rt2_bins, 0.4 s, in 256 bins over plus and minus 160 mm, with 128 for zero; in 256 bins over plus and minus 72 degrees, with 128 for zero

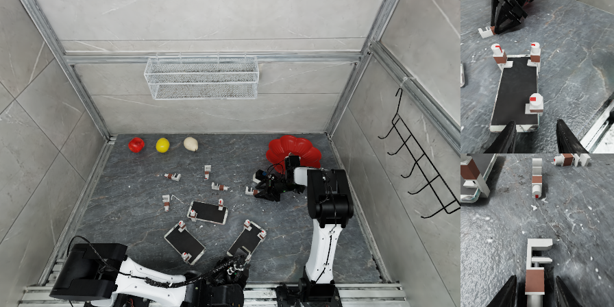R 390 -176 18, 13 78 -61, 99 -16 0, 39. L 90 -93 74, 66 -53 -53, -63 -78 0, 39. Camera -122 -57 879, 65 0 -76, -1 -100 0

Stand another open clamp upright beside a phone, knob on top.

0 128 128 128 128 128 128 255 128 128 128 128 128 128 145
